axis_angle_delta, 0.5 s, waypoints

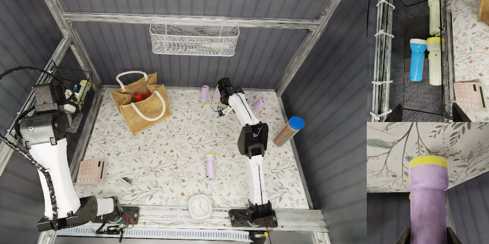R 551 -308 113, 33 -66 -68, 93 36 10, 36. L 263 424 407, 54 49 -69, -2 -81 -59, 53. Camera -98 6 968, 53 1 -85, 2 -100 0

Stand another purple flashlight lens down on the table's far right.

right position: 1.6 -1.6 0.9; rotation: -0.76 0.38 0.52 9.1; gripper: 0.0
left position: 0.0 0.0 0.0; rotation: -0.41 0.53 0.74 0.1; gripper: 5.3
